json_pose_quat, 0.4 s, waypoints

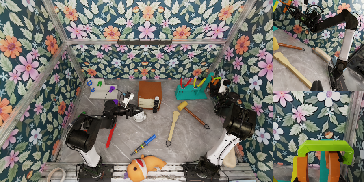R 511 -490 206, 99 8 7, 8 -100 3, 43. L 289 43 216, 1 -100 5, -83 2 56, 0. Camera -119 66 889, 64 1 -77, 0 -100 -1
{"right": {"position": [0.511, -0.490, 0.206], "rotation": [0.019, -0.682, -0.036, -0.730], "gripper": 0.043}, "left": {"position": [0.289, 0.043, 0.216], "rotation": [0.638, 0.612, -0.319, 0.341], "gripper": 0.000}}

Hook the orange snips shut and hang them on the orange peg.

{"right": {"position": [0.513, -0.503, 0.186], "rotation": [0.017, -0.697, -0.013, -0.716], "gripper": 0.000}, "left": {"position": [0.289, 0.043, 0.217], "rotation": [0.638, 0.613, -0.317, 0.342]}}
